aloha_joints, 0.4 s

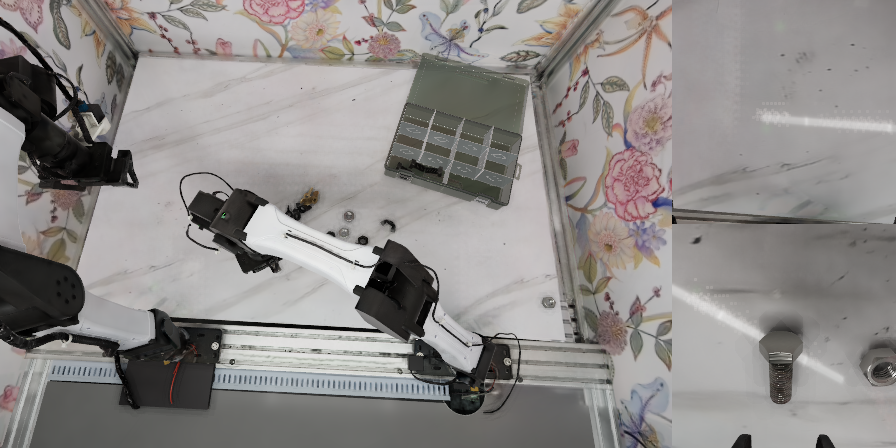R joints 66 133 120 -77 0 34, 184 108 76, -1 -1 -100, 52 -85 1, 31. L joints 19 98 96 -89 0 14, 280 402 198, -1 0 -100, 10 -100 0, 95. Camera 30 -35 792, 31 1 -95, 5 -100 0
[0.339, 1.708, 1.684, -1.560, -0.001, 0.240, 1.00, 1.160, 2.321, 2.101, -1.350, 0.002, 0.595, 0.33]

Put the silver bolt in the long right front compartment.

[0.339, 1.708, 1.684, -1.560, -0.001, 0.240, 1.00, 1.162, 2.328, 2.113, -1.340, 0.003, 0.612, 0.34]
